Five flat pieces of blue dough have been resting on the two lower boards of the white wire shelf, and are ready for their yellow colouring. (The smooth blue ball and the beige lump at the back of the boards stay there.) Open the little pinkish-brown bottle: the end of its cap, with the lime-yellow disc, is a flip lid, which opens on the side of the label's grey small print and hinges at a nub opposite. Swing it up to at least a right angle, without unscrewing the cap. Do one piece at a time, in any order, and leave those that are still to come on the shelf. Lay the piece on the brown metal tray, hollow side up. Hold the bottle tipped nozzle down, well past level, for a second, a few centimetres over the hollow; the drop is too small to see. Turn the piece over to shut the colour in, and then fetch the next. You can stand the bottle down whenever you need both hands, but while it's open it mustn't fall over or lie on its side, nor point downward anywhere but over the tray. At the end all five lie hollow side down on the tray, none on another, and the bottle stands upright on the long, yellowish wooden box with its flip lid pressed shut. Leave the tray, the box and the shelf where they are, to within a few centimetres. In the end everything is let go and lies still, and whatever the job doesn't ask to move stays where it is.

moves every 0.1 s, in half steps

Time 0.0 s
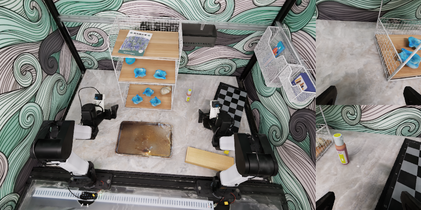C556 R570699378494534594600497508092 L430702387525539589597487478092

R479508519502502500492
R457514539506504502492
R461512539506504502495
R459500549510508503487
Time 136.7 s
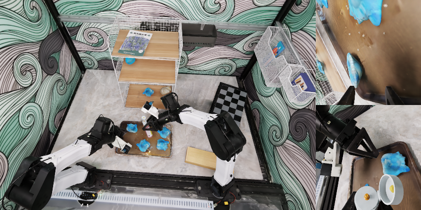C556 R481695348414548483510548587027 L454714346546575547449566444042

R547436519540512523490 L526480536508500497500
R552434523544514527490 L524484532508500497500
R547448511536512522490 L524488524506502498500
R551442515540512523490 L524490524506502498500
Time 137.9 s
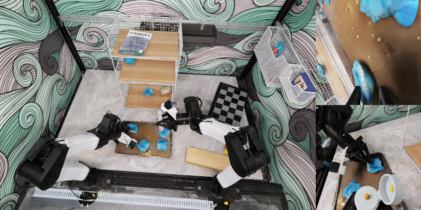C556 R499685352406534509517523596027 L460716353546574549450567445020

R498476500508500503490 L509498511506502498488
R498484500 L506504504
R498496498 L506502502502502498485
L506502502502502498485
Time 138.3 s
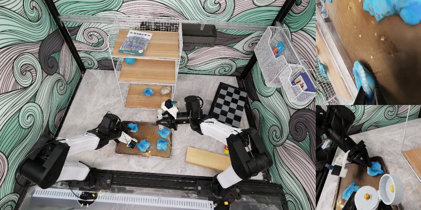C556 R498683352406532510517519597027 L460716354546574550450568446012

L506502502502502500488
L508502501500502500488
L506502502500502500488
L506498502
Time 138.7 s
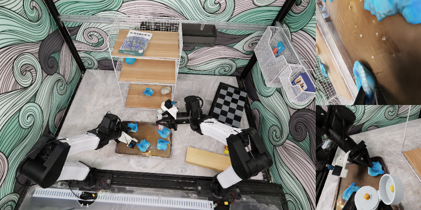C556 R498683352406532510517519597027 L460716354547573550451568446012

L506494502
L513478507509502491490
L519464515519502483490
L517464513519502483490
L521456515523502478490
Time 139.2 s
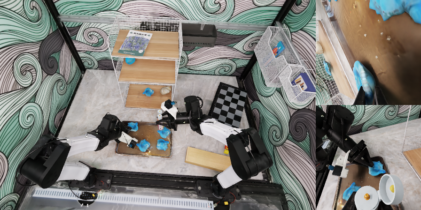C556 R498683352406532510517520597027 L461715355549569554453572449012

L523448518524504474490
L523446518526504474490
L521454515521504479490
L521454515519504481490
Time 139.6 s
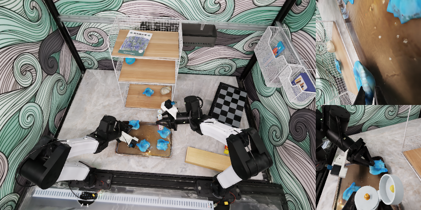C556 R498683352406532510517520597027 L463712356554561558459579455012

L519454515519504483490
L517456513519504483490
L515460511519504483490
L515460511519504483490
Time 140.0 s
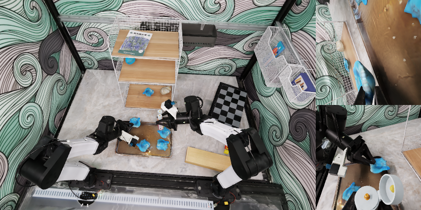C556 R498683352406532510517520597027 L464709358557554561463584460012

L515464511515502483490
L511470509511502487490
L509478507507502491490
L506484504506502494490
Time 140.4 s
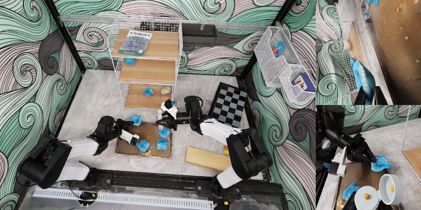C556 R498683352406532510517520597027 L465706359560548564467588465012

L506488502504502494490
L506490502504502496490
L504492500
L504494500
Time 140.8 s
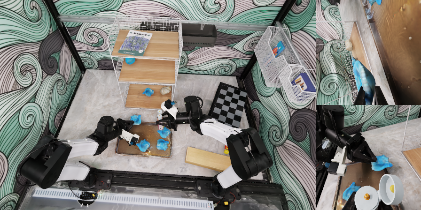C556 R498683352406532510517520597027 L466705359561547565468589466012

L504496500
L502496500
hold
hold
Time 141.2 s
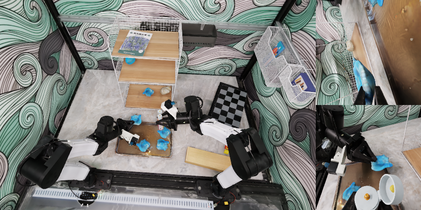C556 R498683352406532510517520596027 L466704359561546564469589467012

hold
L500500500470480468490
L500500500442458438490
L500500500416442411490
L498500502405432400490
